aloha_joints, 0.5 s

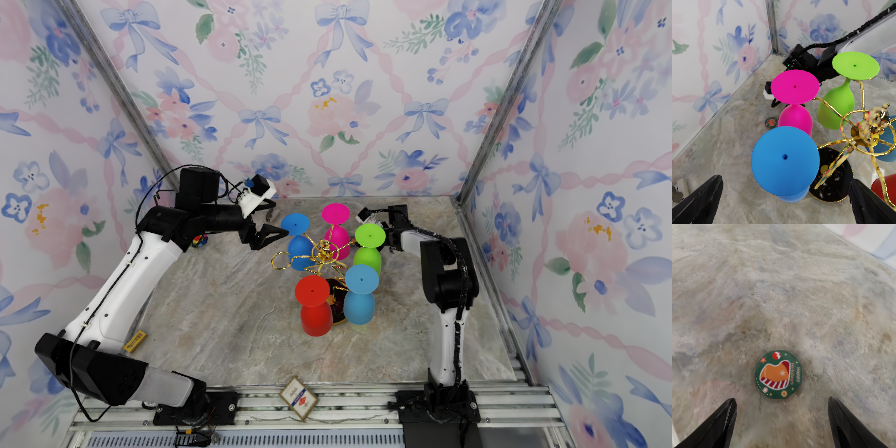R joints 7 124 81 -6 -32 -32, 510 -152 50, 47 60 -65, 78 -63 -1, 67. L joints -17 85 93 -45 38 30, 346 89 354, 39 -78 -48, -91 -41 -6, 93. Camera -107 -59 879, 64 1 -77, -1 -100 -1
[-0.301, 1.490, 1.625, -0.790, 0.670, 0.524, 1.00, 0.126, 2.168, 1.410, -0.113, -0.562, -0.565, 0.72]

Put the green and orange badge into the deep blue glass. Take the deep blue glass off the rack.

[-0.371, 1.651, 1.681, -0.780, 0.667, 0.520, 0.93, 0.170, 2.327, 1.512, -0.062, -0.567, -0.573, 0.72]
